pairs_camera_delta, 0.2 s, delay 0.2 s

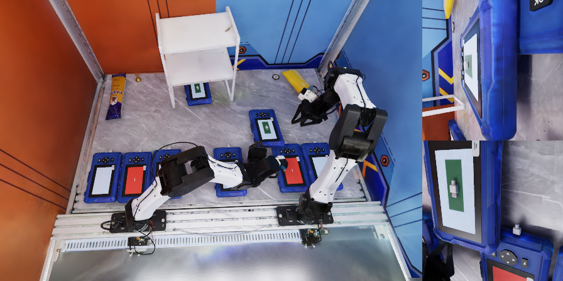R 347 -72 933, -45 50 75, 89 22 39, 41. L 194 35 962, 27 -55 79, 2 83 56, 52. Camera 912, 0 -50 -87

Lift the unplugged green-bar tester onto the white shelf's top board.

R: rotation rx=-0.1 ry=+0.0 rz=+0.0 grip=-1 | L: position x=-7 y=+0 z=+0 rotation rx=+1.4 ry=-0.7 rz=-1.2 grip=+1
